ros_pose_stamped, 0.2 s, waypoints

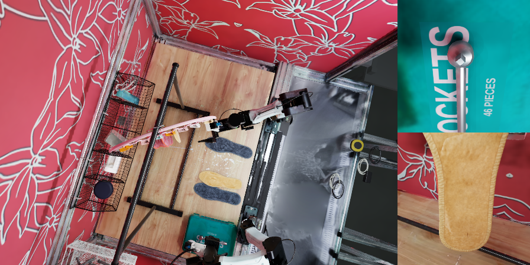R 383 -88 194, 87 49 -5, 49 -87 0, 92. L 187 414 134, -1 -1 -100, 5 -100 1, 62. Camera 350 20 1314, 3 -9 -100, -96 -27 0
right_pose: {position: {x: 0.3833, y: -0.0884, z: 0.1941}, orientation: {x: -0.699, y: -0.182, z: -0.669, w: 0.174}}
right_gripper: {position: 0.0920}
left_pose: {position: {x: 0.1870, y: 0.4142, z: 0.1339}, orientation: {x: 1.000, y: 0.023, z: -0.005, w: 0.003}}
left_gripper: {position: 0.0621}

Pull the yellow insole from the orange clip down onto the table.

right_pose: {position: {x: 0.3835, y: -0.0900, z: 0.1991}, orientation: {x: -0.695, y: -0.178, z: -0.675, w: 0.173}}
right_gripper: {position: 0.0923}
left_pose: {position: {x: 0.1869, y: 0.4141, z: 0.1338}, orientation: {x: 1.000, y: 0.023, z: -0.005, w: 0.004}}
left_gripper: {position: 0.0623}
